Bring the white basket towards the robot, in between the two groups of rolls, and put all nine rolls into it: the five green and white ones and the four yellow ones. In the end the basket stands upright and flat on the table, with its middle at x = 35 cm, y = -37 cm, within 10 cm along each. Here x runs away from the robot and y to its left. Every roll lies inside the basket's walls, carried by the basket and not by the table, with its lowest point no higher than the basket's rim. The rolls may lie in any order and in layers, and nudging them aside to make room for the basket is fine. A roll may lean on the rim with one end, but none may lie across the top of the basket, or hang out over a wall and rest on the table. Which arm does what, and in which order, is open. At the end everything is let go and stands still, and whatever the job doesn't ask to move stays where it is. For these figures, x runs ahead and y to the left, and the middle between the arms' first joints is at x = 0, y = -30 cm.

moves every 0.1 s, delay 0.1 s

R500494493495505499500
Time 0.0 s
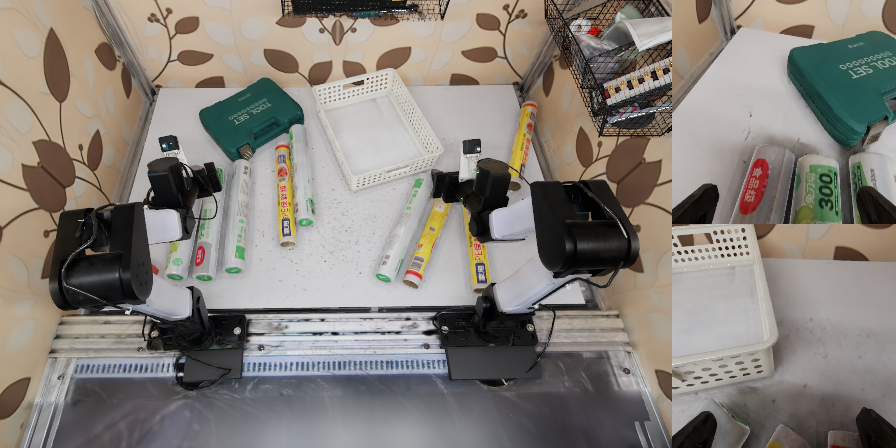C561 R571691394484545588599503516093 L413685389485549586597493522092

R500487485490509499500
R493477473482518498500
R488473465475525497500
R471485454468530496488
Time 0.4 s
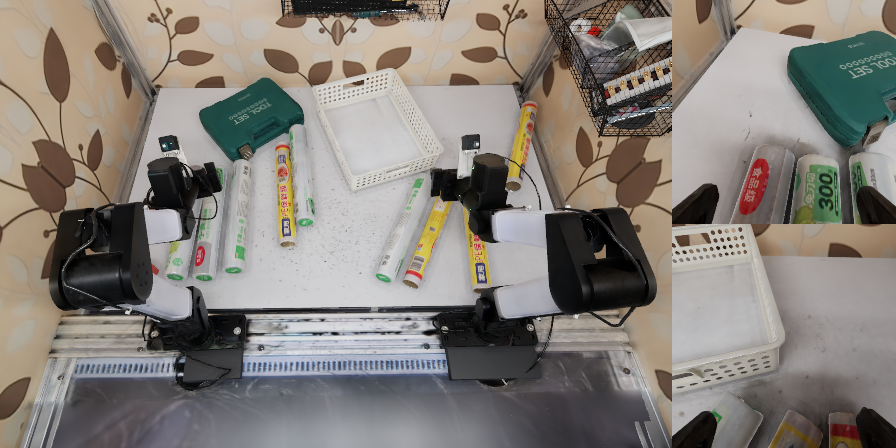C561 R565681390491551585600504508093 L413685389485549586597493522092

R464502443463535494488
R461517436461536491484
R465518437464538488490
R481511446472535488490
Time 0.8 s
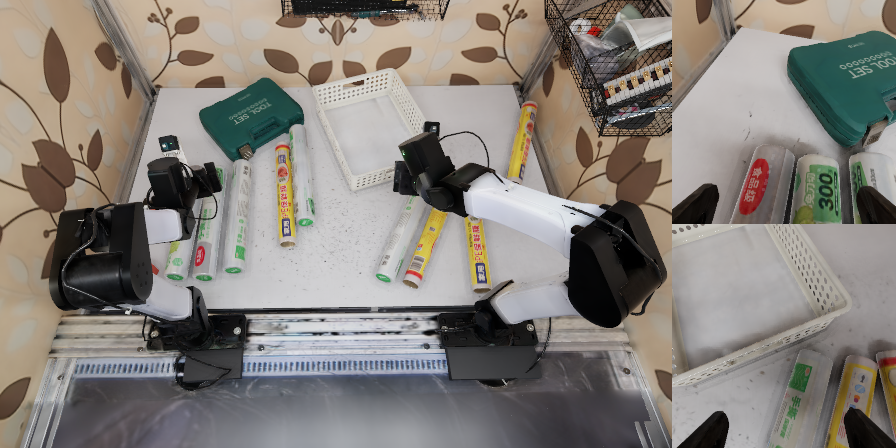C561 R541679376507578563599501488072 L413685389485549586597493522092

R490503455480531489494
R508498467489523490500
R516496479494516491500
R518497487498510492500
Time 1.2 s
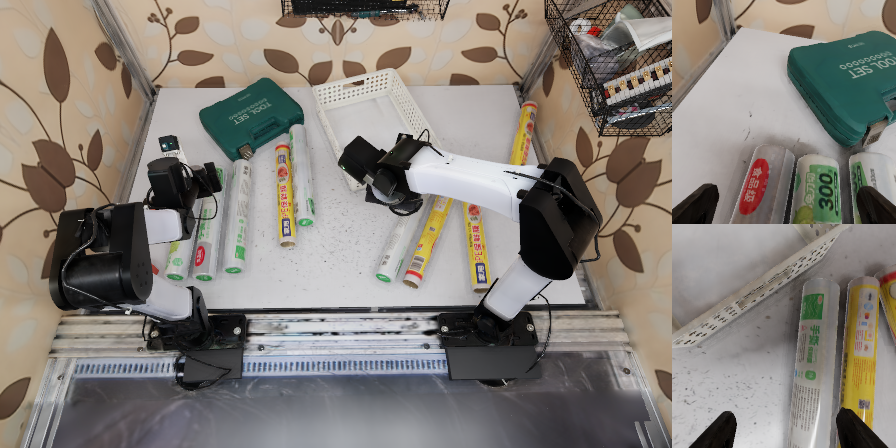C561 R535680366523586546594492467067 L413685389485549586597493522092

R514496493500506493500
R509495498501503495500
R507495499501502495500
R505496500501501496500
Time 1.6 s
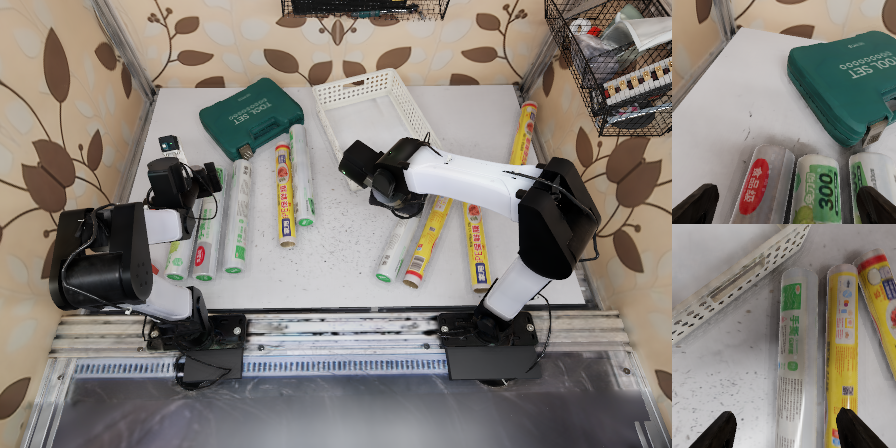C561 R538680365528586543592489463067 L413685389485549586597493522092

R503497500501500497500
R502499500
hold
hold
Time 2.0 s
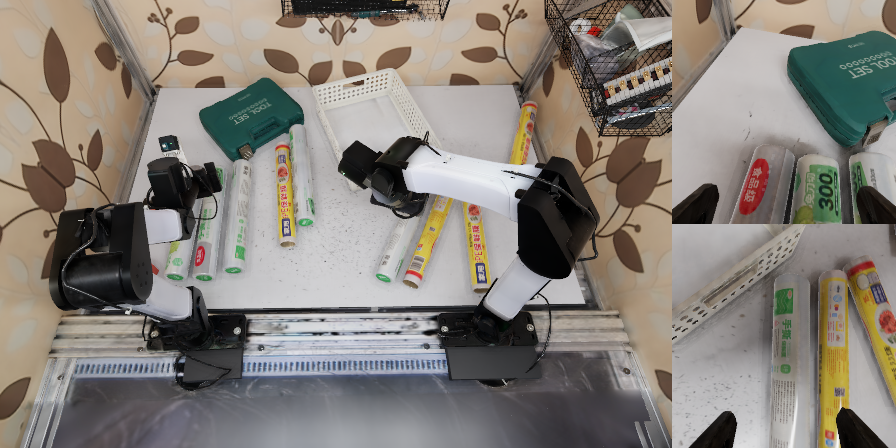C561 R539679365530584544592487462067 L413685389485549586597493522092

hold
hold
R500512498 L501497491494501500500
R501523495500501500500 L501494483487503500500
R503537493 L518489479479505500500
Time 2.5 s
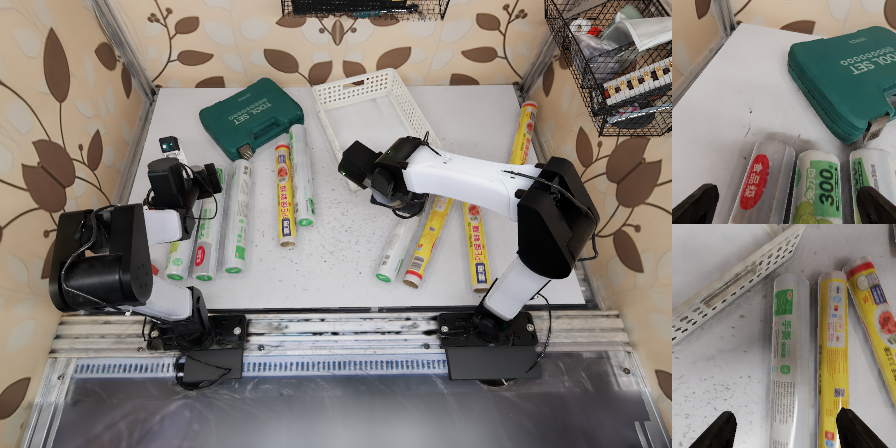C561 R539681364530584544592487463067 L414686386485554583597493522092

R504546493 L533485481473506501500
R503545497 L556494491472506501492
R501542500502502503500 L569507496472504501492
R499532503503502504500 L570515501474500501490
